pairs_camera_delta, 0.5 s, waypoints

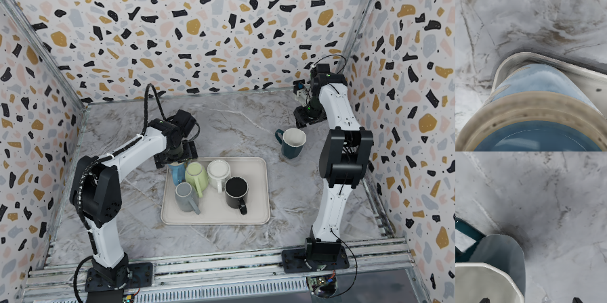R 279 -101 1005, -4 37 93, 93 -32 17, 54. L -180 28 995, -9 31 95, 95 -25 17, 95. Camera 943, -2 -54 -84

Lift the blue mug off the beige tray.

R: position x=+0 y=-1 z=-23 rotation rx=-0.7 ry=-0.4 rz=+0.3 grip=+1 | L: position x=+2 y=-1 z=+13 rotation rx=+0.5 ry=+1.6 rz=-0.3
